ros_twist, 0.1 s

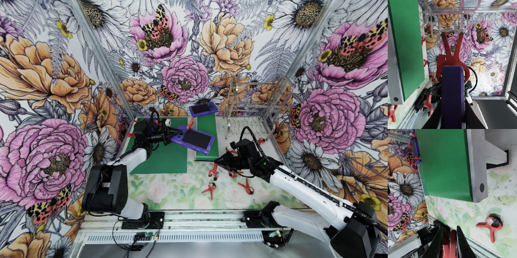R 232 -72 177, 32 69 -65, -16 -63 -76, 18. L 349 125 276, 19 -98 0, 0 0 100, 22. Camera -65 58 796, 65 -1 -76, -1 -100 0

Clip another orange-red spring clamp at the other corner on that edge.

right_twist: {linear: {x: 0.113, y: -0.091, z: 0.060}, angular: {x: 0.34, y: -0.05, z: -0.19}}
right_gripper: {position: 0.000}
left_twist: {linear: {x: 0.000, y: 0.000, z: 0.000}, angular: {x: 0.00, y: 0.00, z: 0.00}}
left_gripper: {position: 0.000}
